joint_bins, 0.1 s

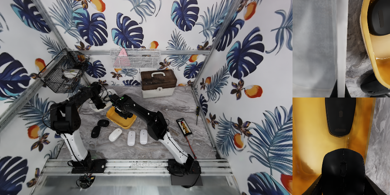R joints 53 143 138 -74 13 -11, 351 90 94, 29 2 -96, 85 -46 25, 61. L joints 0 116 92 -59 0 54, 412 312 80, 11 1 -99, -79 -60 -9, 3. Camera -56 -62 796, 63 0 -78, 0 -100 0

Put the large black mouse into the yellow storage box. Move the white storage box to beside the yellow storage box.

128 129 129 128 128 128 55 128 129 129 127 128 128 0
